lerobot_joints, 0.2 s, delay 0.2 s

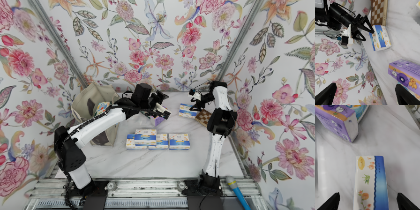R joints -14 144 140 -87 -40 -88, 490 -316 128, 15 63 -76, 96 -27 -3, 87. L joints -43 107 99 -25 12 89, 375 -97 277, 47 -71 -53, -40 37 -84, 94. Camera -59 -61 793, 64 0 -77, 0 -100 0
{"right_j1.pos": -14.2, "right_j2.pos": 143.7, "right_j3.pos": 140.4, "right_j4.pos": -87.0, "right_j5.pos": -40.3, "right_j6.pos": -88.2, "right_grip.pos": 91, "left_j1.pos": -43.2, "left_j2.pos": 107.0, "left_j3.pos": 99.4, "left_j4.pos": -24.8, "left_j5.pos": 11.6, "left_j6.pos": 89.4, "left_grip.pos": 99}

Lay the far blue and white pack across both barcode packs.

{"right_j1.pos": -14.1, "right_j2.pos": 143.1, "right_j3.pos": 140.1, "right_j4.pos": -86.6, "right_j5.pos": -40.1, "right_j6.pos": -88.2, "right_grip.pos": 91, "left_j1.pos": -39.8, "left_j2.pos": 103.6, "left_j3.pos": 97.2, "left_j4.pos": -18.4, "left_j5.pos": 7.3, "left_j6.pos": 103.2, "left_grip.pos": 100}
